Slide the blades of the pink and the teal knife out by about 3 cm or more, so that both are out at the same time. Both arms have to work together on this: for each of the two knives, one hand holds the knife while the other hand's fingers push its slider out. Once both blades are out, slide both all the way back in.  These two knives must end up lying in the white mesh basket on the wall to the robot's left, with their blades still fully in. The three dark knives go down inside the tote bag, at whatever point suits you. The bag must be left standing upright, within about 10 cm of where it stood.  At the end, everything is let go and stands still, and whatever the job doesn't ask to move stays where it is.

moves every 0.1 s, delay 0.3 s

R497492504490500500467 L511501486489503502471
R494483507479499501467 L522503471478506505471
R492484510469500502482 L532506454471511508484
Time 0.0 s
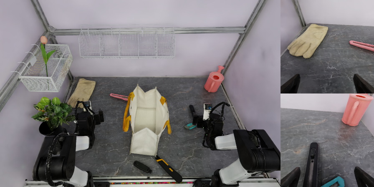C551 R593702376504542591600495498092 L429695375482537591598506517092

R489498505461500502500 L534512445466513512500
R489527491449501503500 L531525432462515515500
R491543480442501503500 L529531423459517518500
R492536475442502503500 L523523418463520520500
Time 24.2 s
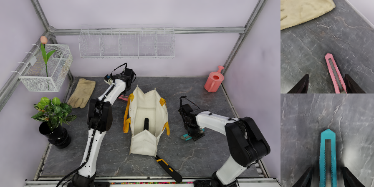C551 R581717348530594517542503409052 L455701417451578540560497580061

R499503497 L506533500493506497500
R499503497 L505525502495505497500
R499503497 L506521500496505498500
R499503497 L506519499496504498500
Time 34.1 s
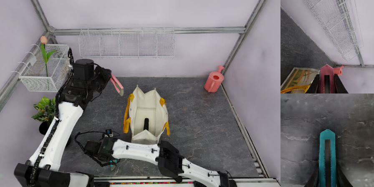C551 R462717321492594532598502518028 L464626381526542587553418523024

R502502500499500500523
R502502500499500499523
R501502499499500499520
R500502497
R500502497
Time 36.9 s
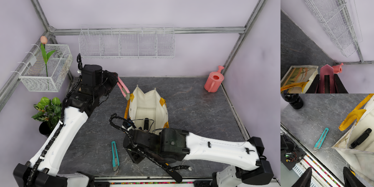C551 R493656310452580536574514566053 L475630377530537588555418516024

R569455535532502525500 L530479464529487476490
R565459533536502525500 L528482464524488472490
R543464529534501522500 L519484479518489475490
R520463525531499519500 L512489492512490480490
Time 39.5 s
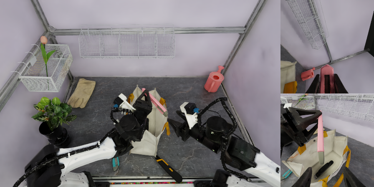C551 R532639333433527569573504569053 L506630356524484596526406478024

R496503500492498495500
R500498495495498498500
R500495495498498500500
R499492496
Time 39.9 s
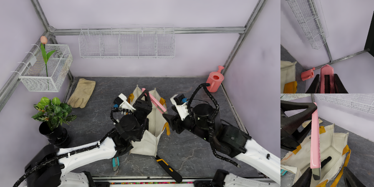C551 R528641339439542567574503567053 L506630356524484596526406478024

R503492502
R509491508
R510492510
R509493509
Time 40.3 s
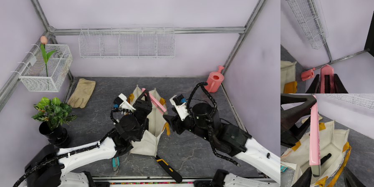C551 R528642339439546565574503567053 L506630356524484596526406478024

R508493508
R507493507501503500500
R504491509502504500500
R502490511502504500500
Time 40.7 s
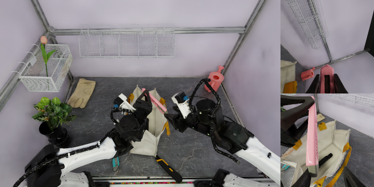C551 R530642340435546561570506571053 L507630356524484596526406478024

R498488514502504500500
R495487517502504501500
R491484520503504501500 L502500499
R489482522503504502500 L503500499
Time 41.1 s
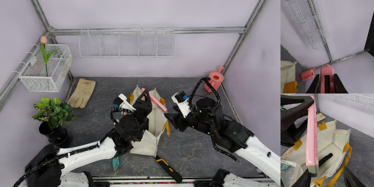C551 R529642341436547560570506571053 L506630356523485596526406479024

R485479524504504503500 L506499497
R483477526505503504500 L510499495501504501490
R480474529506503505500 L513499493501506500490
R478470531507503506500 L517498492501509500490
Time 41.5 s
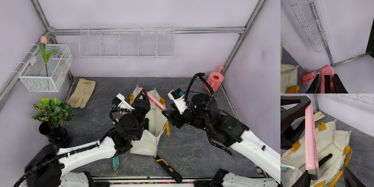C551 R526642344437551559571506570053 L503630358518485597527406481024

R479468530509504507500 L521498491501511499490
R481468527510504508500 L523498490502512500490
R489468521510504508500 L518499493501509500490
R492467517510504509500 L514499495501507500490
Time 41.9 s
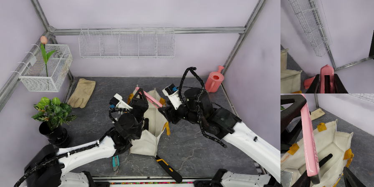C551 R523642348439555557571506571053 L501630358514486598529406482024

R493468516510504509500 L508500497500504500490
R494470516510504508500 L504501499
R494470515510504508500 L502501500
R494470515510504508500 L502501500
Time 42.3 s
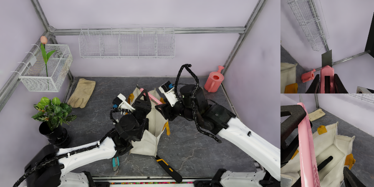C551 R520642350439555557570506571054 L505629356522484596527406479024

R497474506510504508500 L502501500
R500479495509504508500 L501502501
R507483483510504510500 L501503501
R514488473511504511500 L499503502
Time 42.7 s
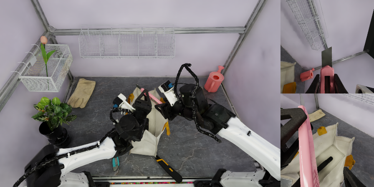C551 R520641350439554557571505571054 L506629356523484596525406478024

R521493464513502514500 L495503505499496502490
R526501459513500515500 L489501507499494501490
R525511465509500511500 L487498507500493499490
R519513472506500508500 L488496506501494498490
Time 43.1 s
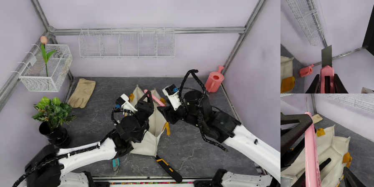C551 R523639346439545565573503568054 L510630354529485594525406477024

R507509484503499505500 L489495505501494498490
R501511491 L491495504501496498490
R497515496497498499500 L495495502501497498490
R496516496496498498500 L497496501
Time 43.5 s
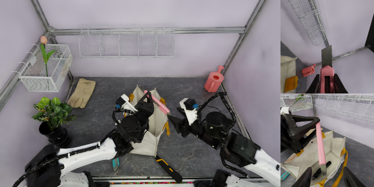C551 R533636334434525571574503567054 L508631355527486595528406479024

R496517495496497497500 L499496500
R496518495496497497500 L500497500
R497516495496497497500 L501498500
R497512495497497498500
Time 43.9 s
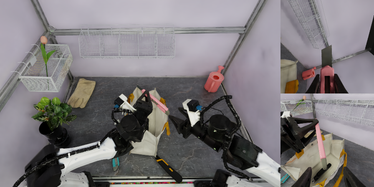C551 R533635335435523572575504566054 L507630355524485596527406479024

R498506496
R499505497
R500503498
R500502499
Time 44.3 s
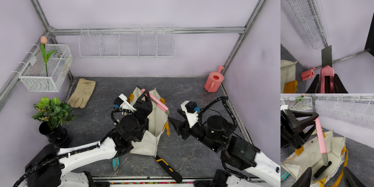C551 R533638334434526571574504567054 L507630355524485596526406479024

hold
hold
hold
hold
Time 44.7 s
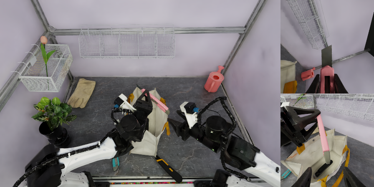C551 R532640333434527570573504568054 L507630355524485596526406479024

L475498507497494507490
L450495515494487515490
L429490527491480521490
L423484533490477523490
L425492536485477525490
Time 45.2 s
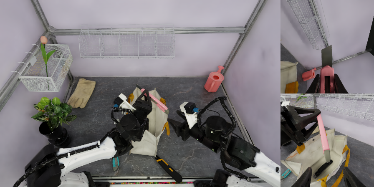C551 R532640333434528569573504568054 L504630357521487597530407481024

L426505536480478528490
L425517531475480527490
L425523528471481526490
L431540524465485524490
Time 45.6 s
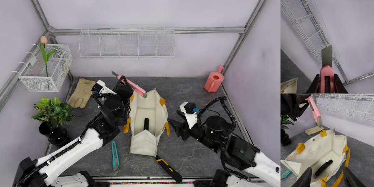C551 R532640333434528569573504568054 L478620369495494600548412497024

L436552522460488522490
L449572516456493517490
L461585512453497512490
L478597505452501507490
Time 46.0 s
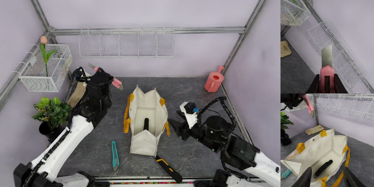C551 R532640333434528569573504568054 L448622381468516593563430534024

L488602500452503503490
L499603491454504500490
L505600485457504497490
L511597478460503495490
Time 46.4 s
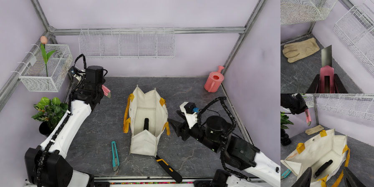C551 R532640333434528569573504568054 L438643387462547580567454559024

L514593474463502494490
L515590470466500494490
L516588468469500495490
L511580470477499497490
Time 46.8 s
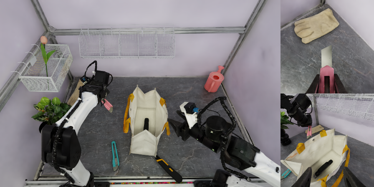C551 R532640333434528569573504568054 L441678385467579551571485569024

L508573472482499498490
L504557479489498499490
L502542488495498500490
L501530492498498500490
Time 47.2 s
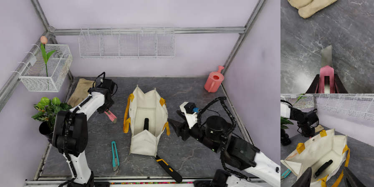C551 R532640333434528569573504568054 L444699380471590532571498570024

L500525492
L499521491498498501490
L499519489497498502490
L498515487496497502490
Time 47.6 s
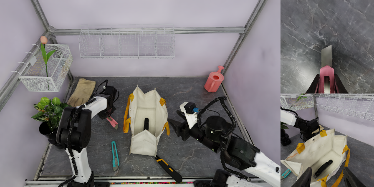C551 R532640333434528569573504568054 L445711378472592528571500570024

L498513487496497502490
L497512486495498502490
L497512485495498502490
L497512484494498502490
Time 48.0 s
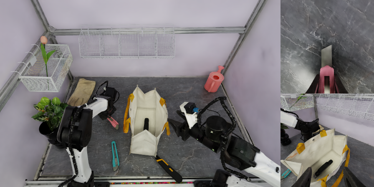C551 R532640333434528569573504568054 L445713379473591530571498570024

L497510486495498502490
L497507490496498502490
L497503493498499502490
L497500496
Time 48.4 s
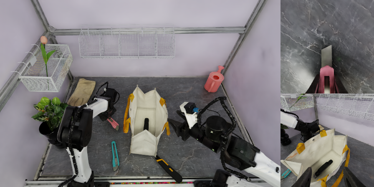C551 R532640333434528569573504568054 L445715378472592528571500571024

L498499498
L498499499
hold
hold
